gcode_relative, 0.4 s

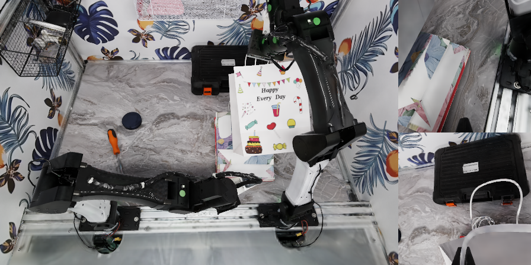R 423 -179 351, 61 17 -77, -5 -97 -25, 2. L 63 -118 145, 35 -69 -63, -93 -32 -17, 0. Camera -138 4 837, 50 -1 -87, -2 -100 0

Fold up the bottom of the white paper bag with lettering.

T1 G91 G1 X-2.0 Y19.7 Z-64.8 A-1.7 B9.0 C-3.6 S0.0
